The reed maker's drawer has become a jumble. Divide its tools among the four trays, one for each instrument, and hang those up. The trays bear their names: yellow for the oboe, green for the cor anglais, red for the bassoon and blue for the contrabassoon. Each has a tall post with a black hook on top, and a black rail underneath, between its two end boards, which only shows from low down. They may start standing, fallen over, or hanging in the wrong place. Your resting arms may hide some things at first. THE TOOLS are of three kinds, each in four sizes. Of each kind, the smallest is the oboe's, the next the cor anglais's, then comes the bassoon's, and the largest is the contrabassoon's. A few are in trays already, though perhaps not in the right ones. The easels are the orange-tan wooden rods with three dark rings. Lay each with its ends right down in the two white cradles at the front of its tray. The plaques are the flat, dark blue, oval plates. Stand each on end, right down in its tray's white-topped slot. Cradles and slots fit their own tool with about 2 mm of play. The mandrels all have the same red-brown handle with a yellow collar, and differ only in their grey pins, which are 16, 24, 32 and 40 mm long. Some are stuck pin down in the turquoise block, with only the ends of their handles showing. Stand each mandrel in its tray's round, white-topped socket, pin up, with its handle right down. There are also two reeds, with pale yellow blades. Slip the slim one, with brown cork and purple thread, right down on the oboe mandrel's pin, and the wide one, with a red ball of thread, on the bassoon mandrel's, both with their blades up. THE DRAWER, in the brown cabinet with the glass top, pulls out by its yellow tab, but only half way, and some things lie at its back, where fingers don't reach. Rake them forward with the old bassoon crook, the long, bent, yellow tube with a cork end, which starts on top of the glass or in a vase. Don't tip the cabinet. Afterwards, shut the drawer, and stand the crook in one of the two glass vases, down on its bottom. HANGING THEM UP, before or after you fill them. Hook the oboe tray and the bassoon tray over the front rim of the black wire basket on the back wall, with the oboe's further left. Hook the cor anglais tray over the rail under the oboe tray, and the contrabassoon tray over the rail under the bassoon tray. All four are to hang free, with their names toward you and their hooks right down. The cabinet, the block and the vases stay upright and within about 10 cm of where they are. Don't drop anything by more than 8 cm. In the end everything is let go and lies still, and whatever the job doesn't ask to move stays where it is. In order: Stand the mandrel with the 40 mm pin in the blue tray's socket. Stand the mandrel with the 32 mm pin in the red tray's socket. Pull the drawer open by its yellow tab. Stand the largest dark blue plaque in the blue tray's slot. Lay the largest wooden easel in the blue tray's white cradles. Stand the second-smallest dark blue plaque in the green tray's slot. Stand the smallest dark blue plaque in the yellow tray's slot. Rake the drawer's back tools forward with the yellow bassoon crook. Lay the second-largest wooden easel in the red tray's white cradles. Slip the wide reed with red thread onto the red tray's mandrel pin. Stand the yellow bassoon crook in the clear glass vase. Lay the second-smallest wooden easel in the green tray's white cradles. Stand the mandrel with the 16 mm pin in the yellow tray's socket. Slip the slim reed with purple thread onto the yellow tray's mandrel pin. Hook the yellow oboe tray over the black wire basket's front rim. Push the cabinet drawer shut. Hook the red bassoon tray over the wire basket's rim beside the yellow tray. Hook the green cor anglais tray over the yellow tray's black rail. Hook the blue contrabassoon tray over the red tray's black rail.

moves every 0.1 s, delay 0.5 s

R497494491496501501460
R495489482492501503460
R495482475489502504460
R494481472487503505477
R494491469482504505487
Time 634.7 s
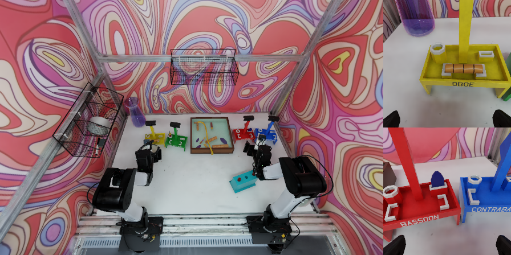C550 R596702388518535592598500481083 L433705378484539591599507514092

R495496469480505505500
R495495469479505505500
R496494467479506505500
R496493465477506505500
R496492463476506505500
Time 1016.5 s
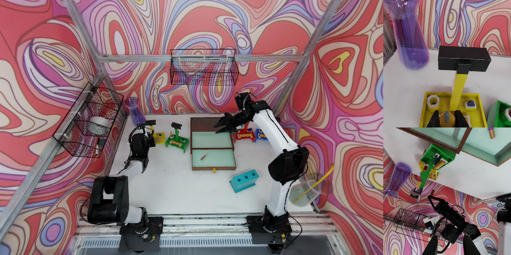C550 R528660377422563504521531407026 L431682392492533594599496510013

L498505516499502501500
L498505518499502501500
L498506516
L498506513499502501500
L498505512499502501500
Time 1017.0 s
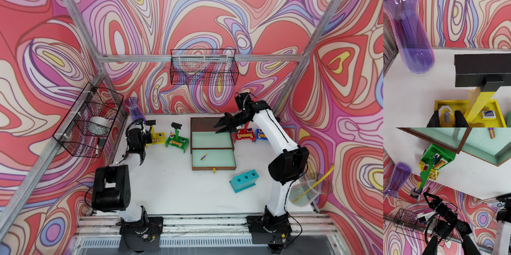C550 R528660377422563504521531407026 L427685398493538592600501508013

L498504510
L498504510499501501500
L498506510
L497507511498501501500
L498506509
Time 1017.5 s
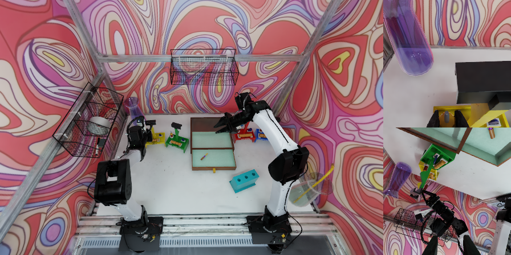C550 R528660377422563504521531407026 L427687403493540591600501507013

L498503507
L498502505
L498501504
L498501505
L498501505
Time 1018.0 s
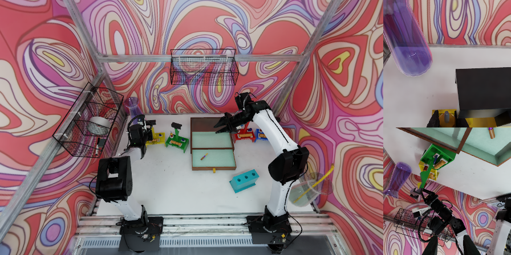C550 R528660377422563504521531407026 L427689405494542590600501507013

L498500504
L498499503
L499498502
L500497502
L500497502
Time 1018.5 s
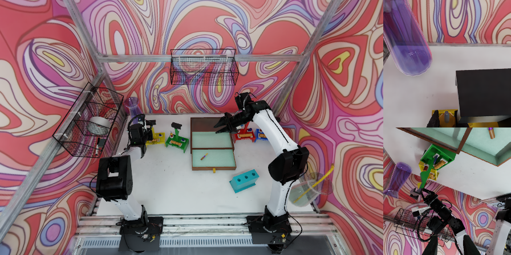C550 R528660377422563504521531407026 L427689405494543590600502506014

L500497501
L500498501
hold
hold
hold
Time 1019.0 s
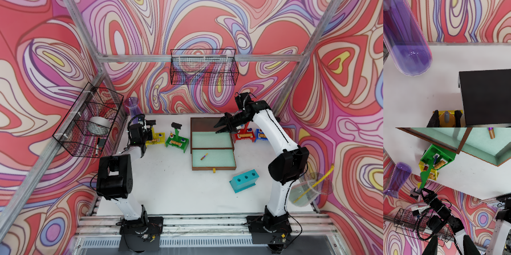C550 R528660377422563504521531407026 L427690406494543590600502506013

hold
hold
L498503500
L497506501
L496506501
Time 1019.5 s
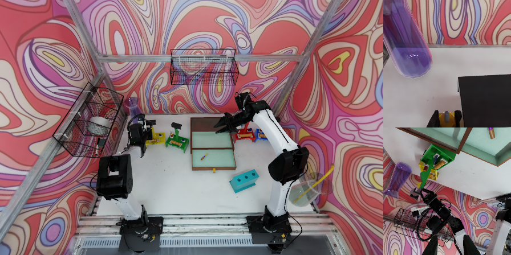C550 R528660377422563504521531407026 L426689406494542591600502506014

L497505500
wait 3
L501501499
L501502499
L500502499
L500502499
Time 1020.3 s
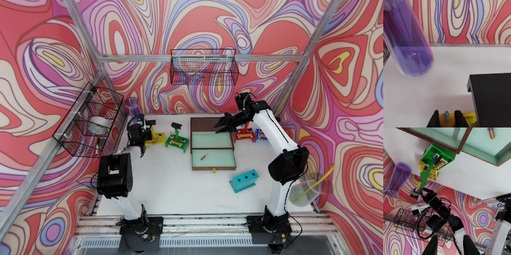C550 R528660377422563504521531407026 L425690406494542591600502506013

L500502499
L500502499
L500502499
L500502499
L500502499
L500505499
L501508499500500499500
L501509499
L501509499
L500505500
L500503500501498495500
L500502500501496492500
L500502500501497492500
L500502501500497494500
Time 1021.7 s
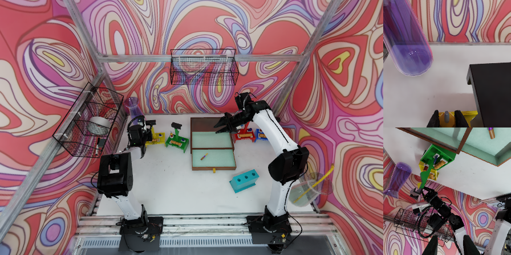C550 R528660377422563504521531407026 L426693406494542590600502506013

L500502501500500501500
L500502501499503506500
L500502501499502506500
L500502501500502505500
L500502501500499498500
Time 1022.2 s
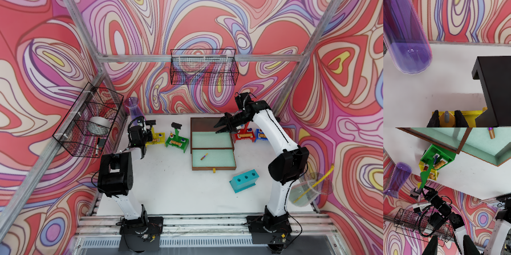C550 R528660377422563504521531407026 L426693406494542591600497507013

L500502501501497493500
L500502501501497494500
L500502500502498496500
L500503500503499498500
L500503499503500500500
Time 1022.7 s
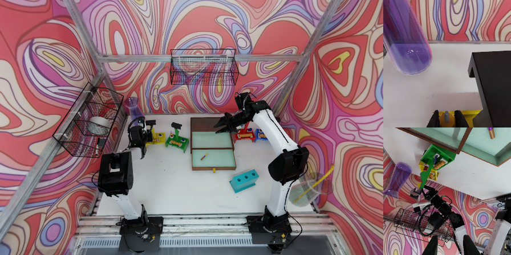C550 R528660377422563504521531407026 L426694406495542591600502505013

hold
hold
hold
hold
hold
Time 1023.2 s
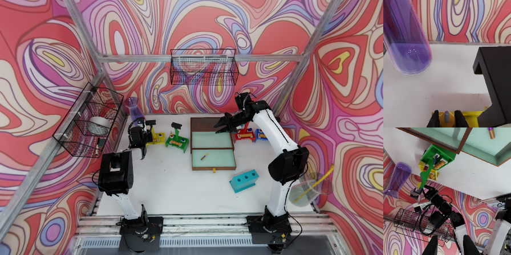C550 R528660377422563504521531407026 L426695406494540592600499506013

hold
hold
hold
hold
hold
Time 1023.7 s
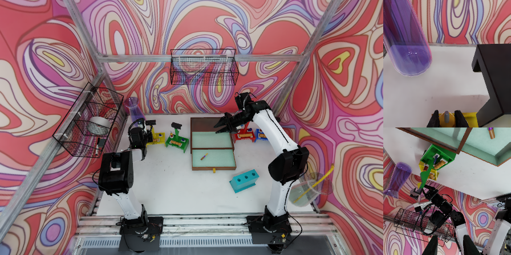C550 R528660377422563504521531407026 L426694406495538592600499506013

L500500498504499500500
L501501497508499501500
L501502496511499501500
L501502496513499501500
L500503498510499501500
L500504500506499500500
L500504501504499500500
